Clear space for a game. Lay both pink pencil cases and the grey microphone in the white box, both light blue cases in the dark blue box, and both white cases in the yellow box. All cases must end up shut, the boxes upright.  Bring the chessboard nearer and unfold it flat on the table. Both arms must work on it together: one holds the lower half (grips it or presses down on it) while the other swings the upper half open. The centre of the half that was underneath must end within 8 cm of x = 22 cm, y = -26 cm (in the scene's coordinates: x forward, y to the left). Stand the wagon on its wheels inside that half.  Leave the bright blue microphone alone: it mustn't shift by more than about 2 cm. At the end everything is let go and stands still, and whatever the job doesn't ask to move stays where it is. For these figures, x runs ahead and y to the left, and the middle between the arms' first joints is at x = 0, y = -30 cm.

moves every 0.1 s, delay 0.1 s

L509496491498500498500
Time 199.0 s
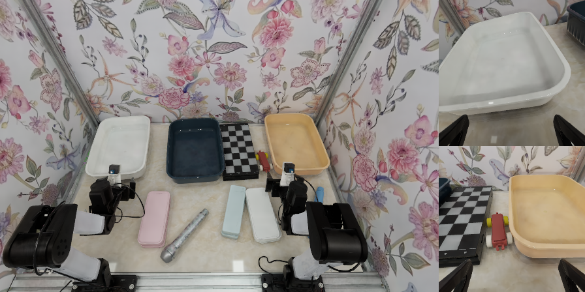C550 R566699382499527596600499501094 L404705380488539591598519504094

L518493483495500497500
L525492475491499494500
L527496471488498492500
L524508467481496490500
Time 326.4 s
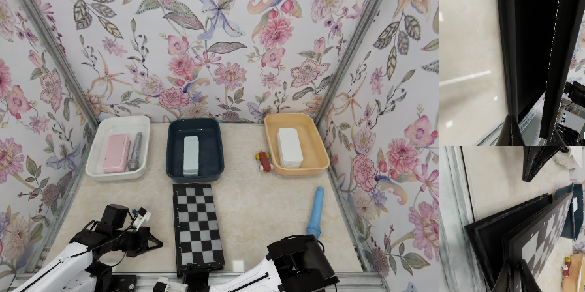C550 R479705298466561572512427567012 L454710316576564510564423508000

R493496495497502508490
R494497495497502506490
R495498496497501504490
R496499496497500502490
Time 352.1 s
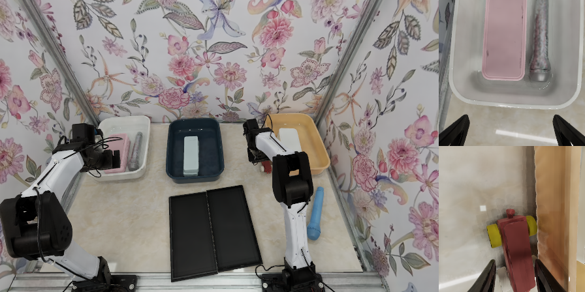C550 R555714411533590530594466497043 L395688386492588547599500516092

R495478501503500500500
R496477504505500501500
R496478505505500501500
R497478505505501501500
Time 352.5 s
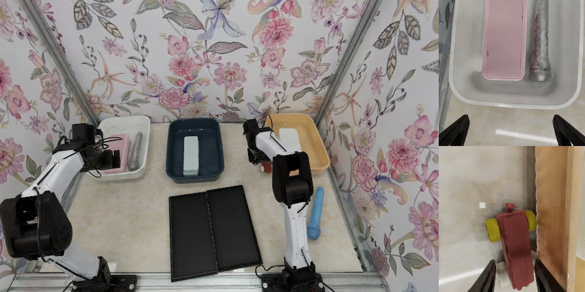C550 R555714410533590528594466497043 L395688386492588547599500516092

R497478505505501501500
R497479505505501501500
R497481504505501501500
R498486502504500500500
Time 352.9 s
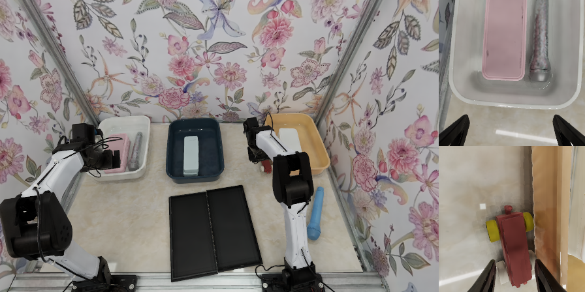C550 R555710411533589530594467496043 L395688386492588547599500516092

R498492501
hold
R500503500
R501504500
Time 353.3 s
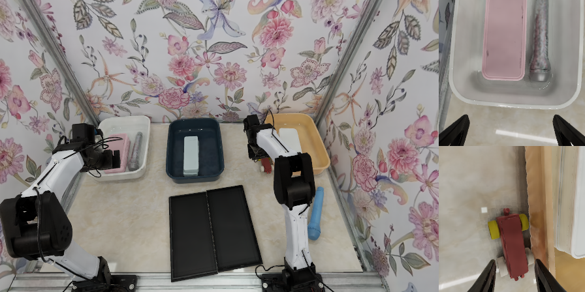C550 R554707412532589533594467496043 L395688386492588547599500516092

R502504500
R502504500
R501504500
R501504500
R501504500
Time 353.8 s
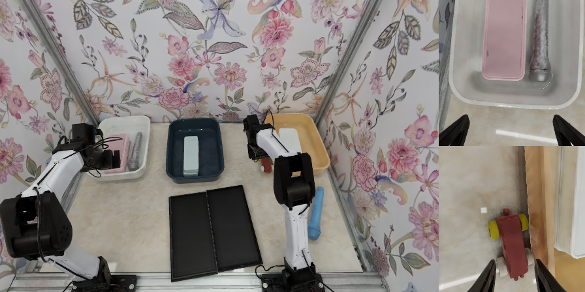C550 R554707412533589533594467495043 L395688386492588547599500516092

R501504500
R500504499
R500504499
R500504499
R501504499
R500504499
R500504499
R500504499
R504509497494498500500
R507515495489496501500
R508520495489496501500
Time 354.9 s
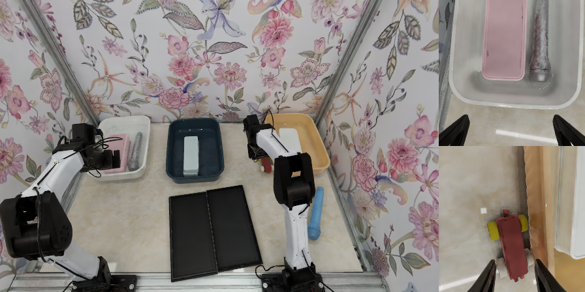C550 R554709411533589531594466497043 L395688386492588547599500516092

R507521497492497502500
R506516499496498502500
R503515500498498502500
R501513499
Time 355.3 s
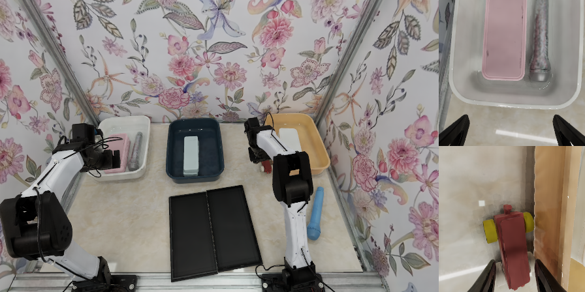C550 R556714411533590527594466500043 L395688386492588547599500516092

R500514499
R500513500
R500513500
R500515500
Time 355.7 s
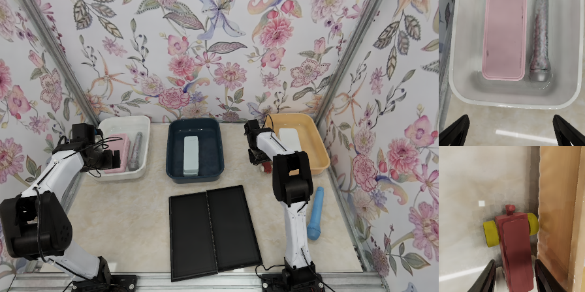C550 R556716411533590527594466501043 L395688386492588547599500516092

R500515499
R500516499
R500512499
R500509499
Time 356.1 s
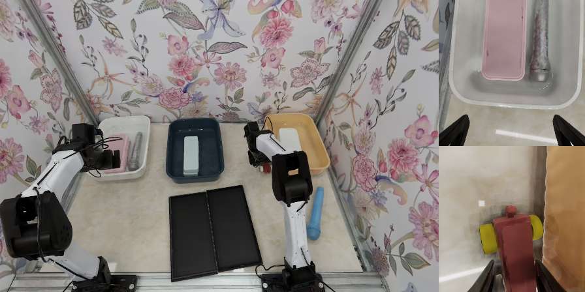C550 R556719411533590527594466501043 L395688386492588547599500516092

R500507500
R500506499
R500506498
R500506498498499502500
